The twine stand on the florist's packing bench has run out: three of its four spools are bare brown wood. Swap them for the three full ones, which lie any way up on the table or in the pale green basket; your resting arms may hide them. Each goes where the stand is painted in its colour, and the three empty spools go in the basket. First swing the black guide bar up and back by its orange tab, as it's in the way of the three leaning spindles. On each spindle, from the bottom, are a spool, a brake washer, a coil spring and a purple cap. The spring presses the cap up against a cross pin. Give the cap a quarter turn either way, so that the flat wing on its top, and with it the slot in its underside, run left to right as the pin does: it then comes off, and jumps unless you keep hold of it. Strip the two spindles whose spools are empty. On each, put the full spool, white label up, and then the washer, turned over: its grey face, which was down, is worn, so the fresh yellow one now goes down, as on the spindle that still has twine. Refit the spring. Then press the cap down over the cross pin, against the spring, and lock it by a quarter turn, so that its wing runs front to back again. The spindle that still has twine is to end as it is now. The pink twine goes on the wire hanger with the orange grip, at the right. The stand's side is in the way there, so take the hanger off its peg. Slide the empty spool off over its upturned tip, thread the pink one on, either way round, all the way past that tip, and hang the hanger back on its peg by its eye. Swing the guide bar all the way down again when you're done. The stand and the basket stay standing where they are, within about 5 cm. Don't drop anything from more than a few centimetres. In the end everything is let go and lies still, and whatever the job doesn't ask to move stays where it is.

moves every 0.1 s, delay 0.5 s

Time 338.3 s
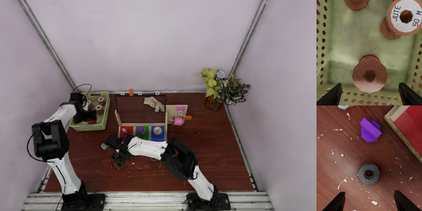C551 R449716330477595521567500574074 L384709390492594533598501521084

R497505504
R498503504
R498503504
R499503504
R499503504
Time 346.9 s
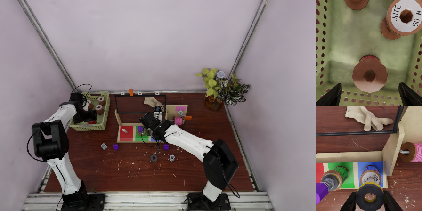C551 R496689363499577563600502499039 L384709390492594533598501521085

R501512496497500499490
R501509496
R500505497
R498501499
hold
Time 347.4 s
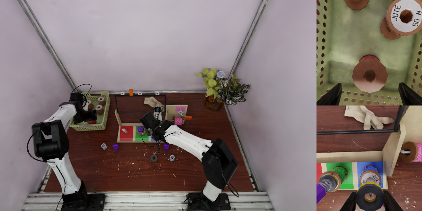C551 R496691363500578563600501499039 L384709390492594533598501521085

hold
hold
hold
R499502500
R498504501499500500490
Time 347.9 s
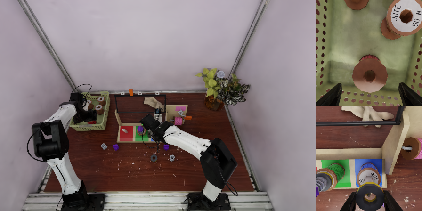C551 R496693362501579561600500499039 L384709390492594533598501521085

R499505502
R500506502
R500504503
R500504503
R501504502
R501503501
R501502501
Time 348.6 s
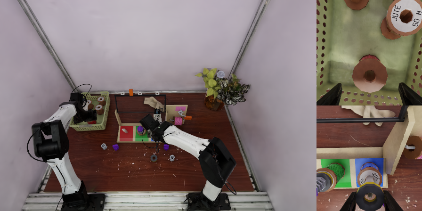C551 R496695362501580560600500499039 L384709390492594533598501521085

hold
hold
hold
hold
hold
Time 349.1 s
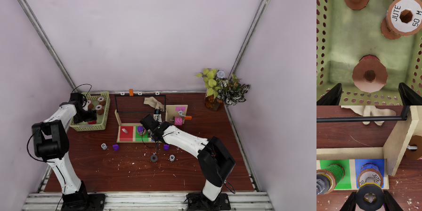C551 R496696362500580560600500499039 L384709390492594533598501521085

R501503501 L502500501499495500500
R500506502 L503501503499491499500
R500509503 L502501504499485499500
R500509504 L501501506500480500500
R500509505 L500506507499480500500
R500508505 L498512506498481500500
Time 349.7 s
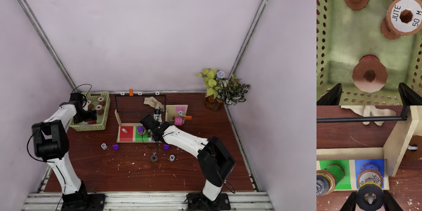C551 R496696363500580560600501499039 L384709390492594533598501521085

R500509504 L494520505498486500500
R500510503 L492525505497490500500
R500509503 L492526506498494501500
R500509503 L493525508499496501500
R500506502 L495518508
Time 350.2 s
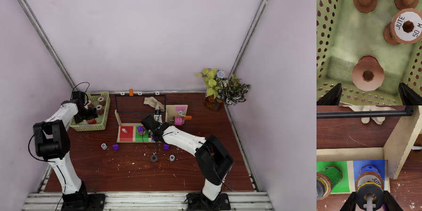C551 R496700364500580560600501499039 L385708391488594532593500536085

R500503501 L496513505
R500501500500500500522 L497511503
R500500500500500500522 L497511502
R500500500500500500520 L497511502
L497511502
